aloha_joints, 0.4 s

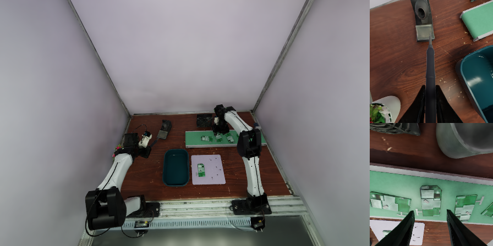R joints 13 136 124 -73 2 5, 462 -203 71, 2 0 -100, 13 -99 1, 55. L joints 5 71 49 -34 14 23, 318 289 136, 53 -21 -82, -39 -92 -1, 16. Camera -106 35 898, 64 1 -77, -2 -100 -3
[0.096, 1.245, 0.849, -0.590, 0.252, 0.404, 0.19, 0.220, 2.365, 2.158, -1.278, 0.028, 0.087, 0.64]

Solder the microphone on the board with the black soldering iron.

[0.142, 1.356, 0.775, -0.255, 0.334, 0.398, 0.00, 0.216, 2.372, 2.170, -1.287, 0.026, 0.072, 0.65]
